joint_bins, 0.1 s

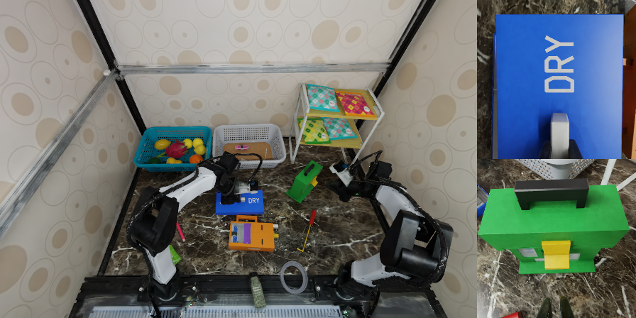R joints -21 85 54 -32 -46 -56, 347 -310 140, 55 56 -62, 72 -70 0, 8. L joints -31 101 74 -46 19 57, 306 62 100, 6 -42 -91, -100 -2 -6, 12. Camera -122 65 875, 64 0 -77, 0 -100 0

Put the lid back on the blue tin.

128 128 128 128 128 128 20 129 130 127 132 128 129 0
